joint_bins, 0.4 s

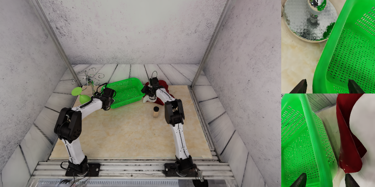R joints 16 140 119 -27 -19 34, 594 -89 87, 54 47 -70, -2 -82 -57, 59. L joints -19 108 77 -28 -24 -65, 458 223 102, 58 24 -78, 69 -65 31, 58. Camera -139 -59 888, 67 1 -75, 0 -100 -1

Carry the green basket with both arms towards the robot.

128 127 126 130 127 127 0 128 128 129 126 128 129 0
